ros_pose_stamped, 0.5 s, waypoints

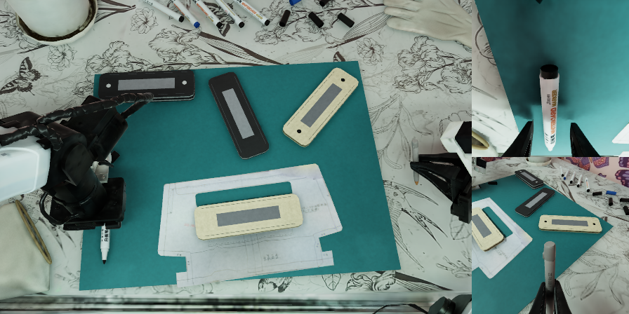R 248 -319 108, 57 68 -47, 77 -64 1, 8. L 213 171 25, -11 -2 -99, 1 -100 2, 37. Camera 23 -24 712, 39 -3 -92, -7 -100 0
right_pose: {position: {x: 0.2482, y: -0.3186, z: 0.1080}, orientation: {x: -0.775, y: -0.365, z: -0.469, w: 0.215}}
right_gripper: {position: 0.0077}
left_pose: {position: {x: 0.2134, y: 0.1710, z: 0.0247}, orientation: {x: 0.998, y: 0.002, z: -0.057, w: 0.010}}
left_gripper: {position: 0.0367}

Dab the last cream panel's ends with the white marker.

right_pose: {position: {x: 0.2481, y: -0.3185, z: 0.1081}, orientation: {x: -0.775, y: -0.365, z: -0.470, w: 0.215}}
right_gripper: {position: 0.0000}
left_pose: {position: {x: 0.2109, y: 0.1725, z: 0.0173}, orientation: {x: 0.997, y: -0.002, z: -0.071, w: 0.004}}
left_gripper: {position: 0.0313}
